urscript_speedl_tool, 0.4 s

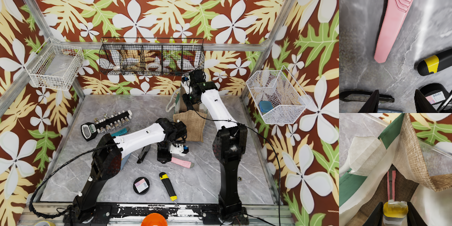R 107 685 635, -17 85 50, 91 -6 42, 31. L -27 808 362, -8 99 -6, 4 -6 -100, 48. Camera 886, 0 78 63, 100 0 0

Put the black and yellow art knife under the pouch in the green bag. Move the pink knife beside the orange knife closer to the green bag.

speedl(in_tool([-0.039, 0.001, 0.085, 0.09, 0.11, -0.06]), a=5) # right
rq_move(184) # right
speedl(in_tool([-0.103, -0.009, 0.002, 0.00, 0.00, -0.48]), a=5) # left
rq_move(122) # left
